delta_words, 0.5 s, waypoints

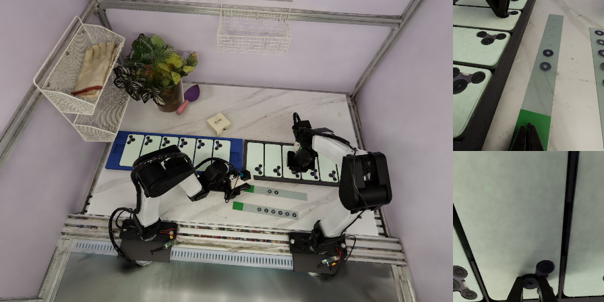R 302 888 417, 0 100 0, 99 0 -15, 13. L 105 906 347, 87 48 10, 10 1 -99, 2. Camera 919, 2 87 49, 100 -2 0

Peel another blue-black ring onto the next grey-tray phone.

R down 7 near 2 tipaway 0 close 7 L left 3 down 8 near 2 tipnear 1 tipleft 2
